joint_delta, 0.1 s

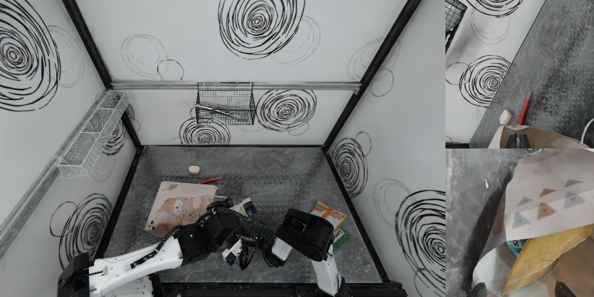R joints 51 121 27 81 -18 -84, 221 62 56, 32 92 -22, 23 15 96, 55. L joints -65 70 51 -12 -42 30, 255 40 252, 88 -28 -39, -48 -49 -73, 3. Camera -75 64 892, 67 0 -74, 0 -100 1

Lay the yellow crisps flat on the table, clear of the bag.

R518531562484543528501 L501500502500497500497
